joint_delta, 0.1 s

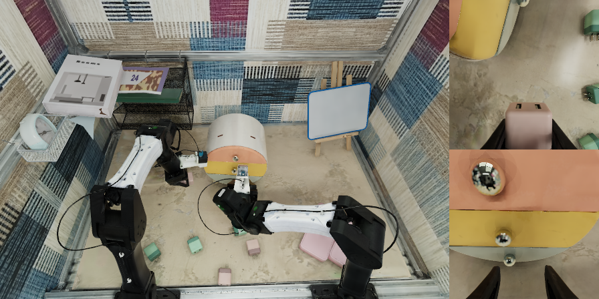R joints 60 105 65 -3 58 39, 341 -1 139, 92 -9 -38, -9 -100 0, 50. L joints -9 106 97 -76 19 70, 355 196 148, 1 -33 -94, -98 -18 5, 41. Camera -117 74 885, 63 -2 -77, -3 -100 0

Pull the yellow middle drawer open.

R505544549476506513501 L510557625396483521489
